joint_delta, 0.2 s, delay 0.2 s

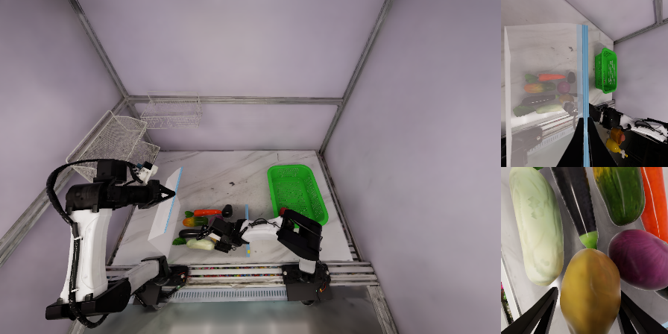R joints 69 103 57 -17 4 -9, 150 68 35, 21 38 -90, 96 -26 12, 73. L joints 6 64 91 -89 40 -15, 205 219 351, 41 -60 -68, 2 -75 67, 3. Camera -122 -47 911, 63 -3 -78, -2 -100 2

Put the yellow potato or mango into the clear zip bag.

R502494500501503505499 L497495500500500500497
